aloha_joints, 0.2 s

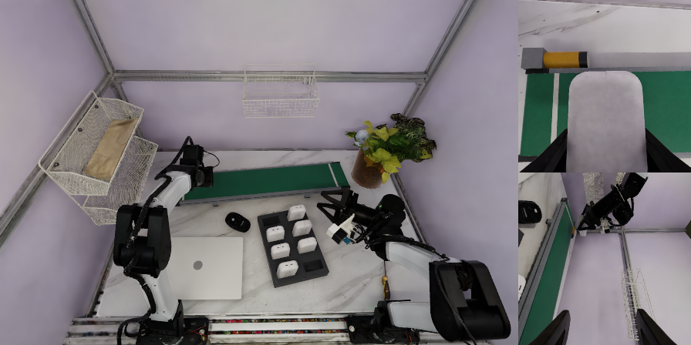R joints 1 77 26 51 -63 -89, 311 -143 229, 43 90 0, 1 0 100, 61. L joints -6 106 80 -29 -7 -8, 481 272 127, 58 5 -81, 7 -100 -1, 60. Camera -119 70 887, 64 -2 -77, -2 -100 1
[-0.112, 1.848, 1.396, -0.503, -0.115, -0.148, 0.64, 0.015, 1.340, 0.461, 0.897, -1.104, -1.546, 0.65]

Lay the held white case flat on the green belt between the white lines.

[-0.098, 1.865, 1.400, -0.497, -0.098, -0.149, 0.48, 0.015, 1.340, 0.461, 0.897, -1.104, -1.546, 0.64]
